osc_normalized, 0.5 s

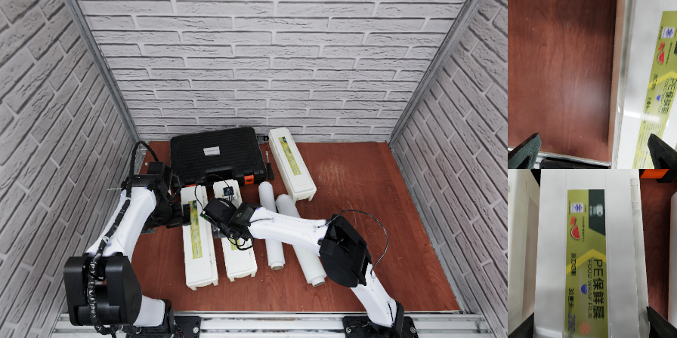R 303 124 79, 52 11 -85, 22 -98 0, 87. L 261 313 132, 8 2 -100, 22 -98 0, 97. Camera -111 63 885, 62 -1 -78, 0 -100 1

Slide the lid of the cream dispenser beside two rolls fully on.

[-0.004, -0.011, 0.008, -0.003, 0.004, 0.000, -0.61, 0.000, 0.000, 0.000, 0.000, 0.000, 0.000, -1.00]
